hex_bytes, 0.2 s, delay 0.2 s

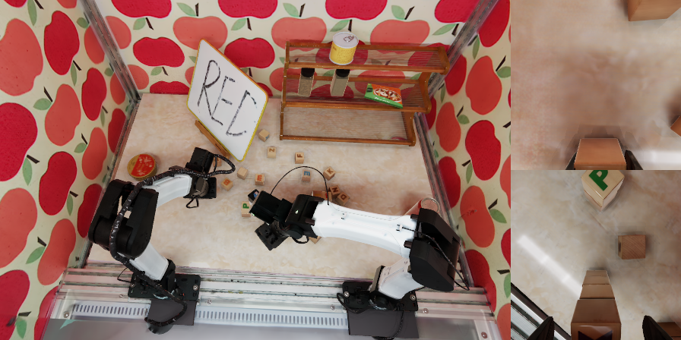R 39 843 299, -21 95 24, 75 -1 66, 68. L -183 935 467, 0 94 34, 100 0 1, 30. Camera 955, -1 86 51, 100 1 0

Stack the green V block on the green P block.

8988837638438567C44878498456E98008297EBD33
